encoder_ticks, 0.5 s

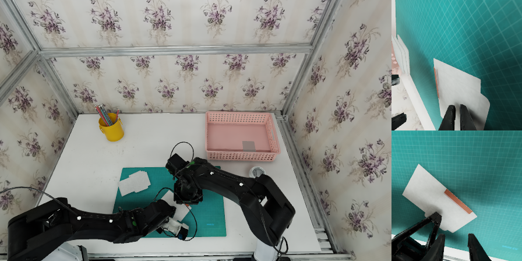R joints 46 102 71 -53 -8 46, 217 -35 65, -2 18 -98, 3 -98 -18, 26. L joints -63 91 30 13 -16 72, 203 14 19, 55 -43 -72, -56 45 -70, 4. Camera -115 -77 881, 64 0 -76, -1 -100 0
2568,3211,2860,1447,1956,2567,26,1327,3086,2388,2194,1861,2870,4

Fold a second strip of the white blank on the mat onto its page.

2601,3152,2769,1522,2011,2905,38,1329,3088,2388,2183,1865,2867,4
